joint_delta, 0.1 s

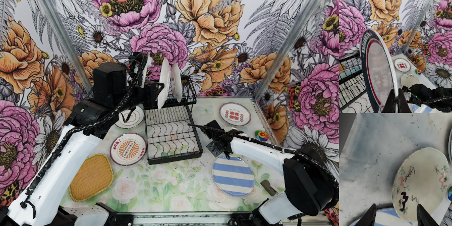R joints 30 93 58 -36 24 -10, 324 -198 74, 44 -23 -87, 48 -76 44, 56. L joints -26 78 96 -34 18 -12, 340 83 455, 70 -66 -26, -60 -75 28, 6. Camera -65 57 794, 65 -1 -76, -1 -100 0

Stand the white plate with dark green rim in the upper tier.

R507493500467522490499 L508578573599389397494
